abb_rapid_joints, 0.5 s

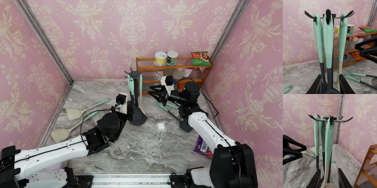R joints 8 83 56 30 -62 -1, 361 -104 322, 34 94 1, 94 -34 5, 31. L joints -59 79 53 24 -41 0, 310 3 309, 95 -31 -3, -31 -95 -1, 32. Camera -47 -55 795, 63 0 -78, 0 -100 0
T_ROB_R: MoveAbsJ [7.9,82.7,55.6,29.6,-62.3,-1.4], vmax, fine, tool0;
T_ROB_R: g_MoveTo 30.9;
T_ROB_L: MoveAbsJ [-58.5,79.1,52.7,23.6,-41.0,-0.4], vmax, fine, tool0;
T_ROB_L: g_MoveTo 31.7;

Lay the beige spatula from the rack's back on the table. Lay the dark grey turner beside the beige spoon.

T_ROB_R: MoveAbsJ [8.4,83.4,54.5,28.7,-62.4,-0.4], vmax, fine, tool0;
T_ROB_R: g_MoveTo 32.4;
T_ROB_L: MoveAbsJ [-58.6,79.2,52.9,23.6,-41.1,-0.4], vmax, fine, tool0;
T_ROB_L: g_MoveTo 32.4;
